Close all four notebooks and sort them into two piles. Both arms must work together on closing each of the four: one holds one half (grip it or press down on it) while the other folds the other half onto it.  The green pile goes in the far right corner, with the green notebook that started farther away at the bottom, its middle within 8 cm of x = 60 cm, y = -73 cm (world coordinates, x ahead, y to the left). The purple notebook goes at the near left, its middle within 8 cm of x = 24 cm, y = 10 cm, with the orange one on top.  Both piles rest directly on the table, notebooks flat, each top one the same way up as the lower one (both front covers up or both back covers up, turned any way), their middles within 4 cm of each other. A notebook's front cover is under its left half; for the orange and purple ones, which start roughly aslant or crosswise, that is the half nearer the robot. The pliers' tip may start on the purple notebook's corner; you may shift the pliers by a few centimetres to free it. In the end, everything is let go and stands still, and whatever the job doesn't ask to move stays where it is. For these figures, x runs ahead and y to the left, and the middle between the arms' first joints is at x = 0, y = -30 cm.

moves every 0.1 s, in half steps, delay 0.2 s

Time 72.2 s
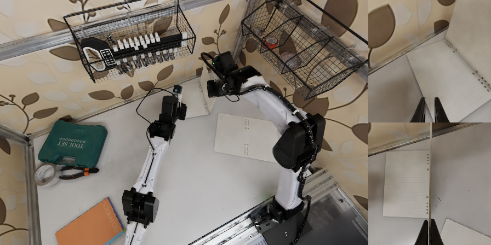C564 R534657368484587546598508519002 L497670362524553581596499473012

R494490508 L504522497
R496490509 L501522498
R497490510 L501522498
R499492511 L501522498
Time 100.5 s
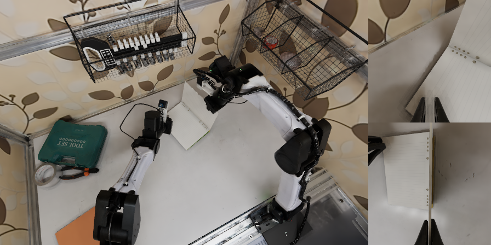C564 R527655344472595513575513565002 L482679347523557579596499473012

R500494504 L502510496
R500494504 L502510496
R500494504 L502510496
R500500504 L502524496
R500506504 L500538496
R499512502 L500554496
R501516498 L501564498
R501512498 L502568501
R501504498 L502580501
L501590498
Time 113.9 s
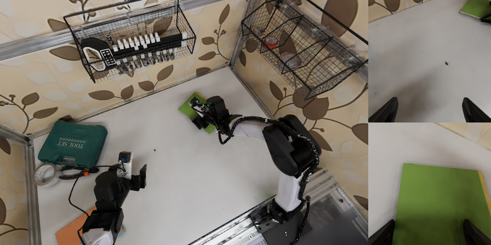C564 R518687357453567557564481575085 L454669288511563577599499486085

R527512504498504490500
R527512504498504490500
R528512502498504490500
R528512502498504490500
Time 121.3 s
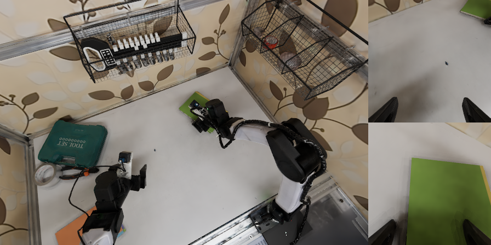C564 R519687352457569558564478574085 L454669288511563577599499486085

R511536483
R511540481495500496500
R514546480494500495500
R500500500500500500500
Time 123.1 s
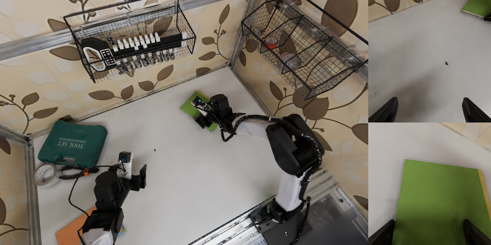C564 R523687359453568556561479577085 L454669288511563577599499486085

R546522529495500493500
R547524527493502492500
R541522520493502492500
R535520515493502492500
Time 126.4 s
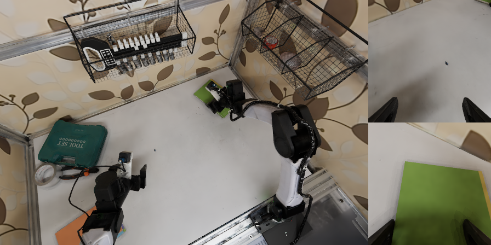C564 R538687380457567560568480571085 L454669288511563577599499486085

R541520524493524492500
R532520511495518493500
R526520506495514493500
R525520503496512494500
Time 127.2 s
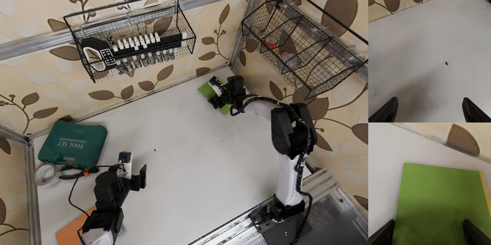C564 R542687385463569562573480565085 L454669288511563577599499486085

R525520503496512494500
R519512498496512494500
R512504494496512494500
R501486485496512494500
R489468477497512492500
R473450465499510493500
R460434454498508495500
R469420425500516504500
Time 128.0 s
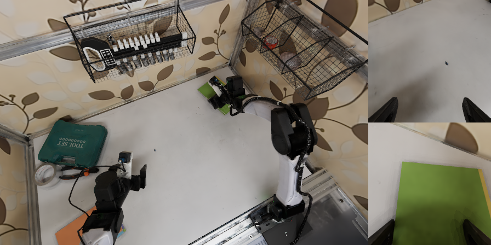C564 R542687384467570563575479563085 L454669288511563577599499486085

R485404406502524514500
R508384391507542523500
R519364396515556529500
R518358404519566534500
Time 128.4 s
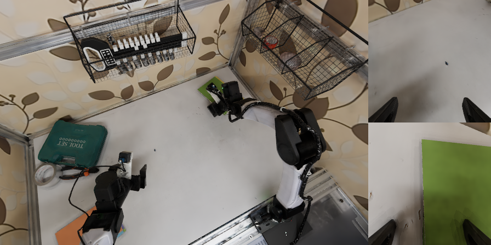C564 R543686369476578557578480559085 L454669288511563577599499486085

R514364407520570536500
R513384422517570537500
R515402432514568536500
R512422452511558532500
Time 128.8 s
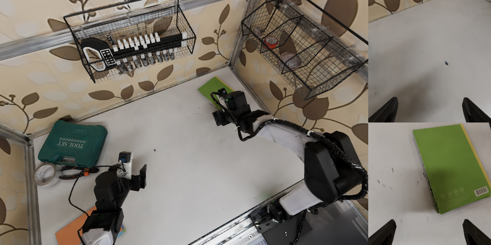C564 R548673350489577563592485535085 L454669288511563577599499486085

R508434464511548528500
R501446480513532524500
R493450492515520520500
R486450502517512519500
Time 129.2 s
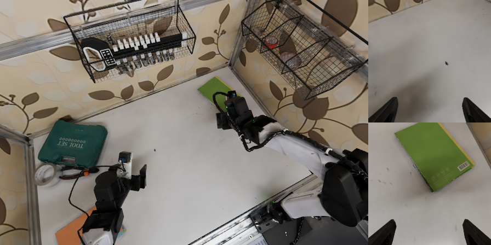C564 R551667341500577564599491510085 L454669288511563577599499486085

R481448507518508518500
R479448507520504519500
R476446508521502517500
R478450509519502516500
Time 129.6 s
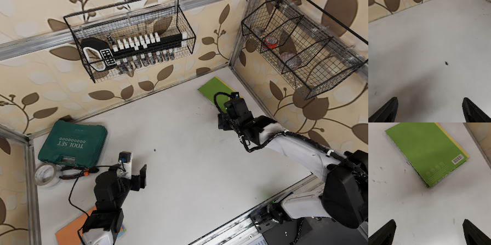C564 R553667340503578563600493504085 L454669288511563577599499486085

R482462514516502512500
R490480511510502507500
R496494509
R498498504
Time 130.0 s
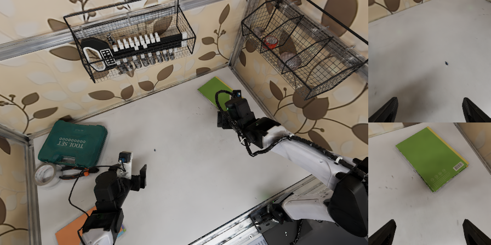C564 R550662340500573568600498503085 L454669288511563577599499486085

hold
hold
hold
hold
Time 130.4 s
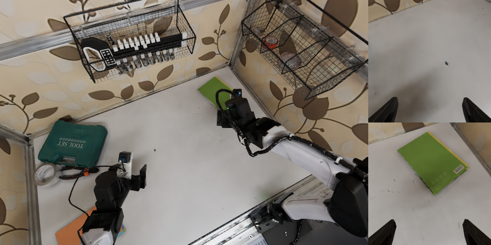C564 R550661341499572569600499502085 L454669288511563577599499486085

hold
hold
hold
hold
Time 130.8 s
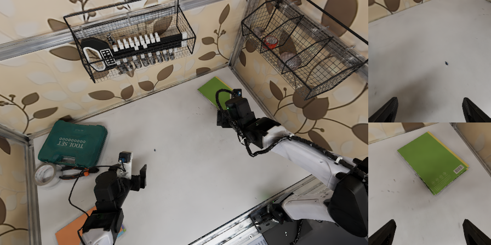C564 R550661341499572569600499502085 L454669288511563577599499486085

hold
hold
hold
hold
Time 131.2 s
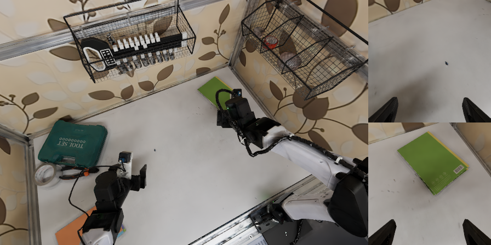C564 R550661341499572569600499502085 L454669288511563577599499486085

hold
hold
hold
hold
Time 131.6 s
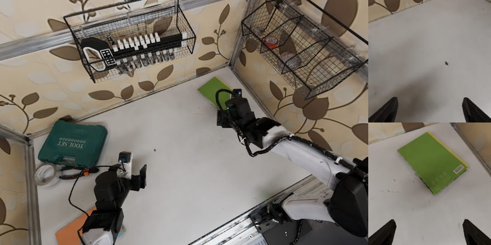C564 R550661341499572569600499502085 L454669288511563577599499486085

done
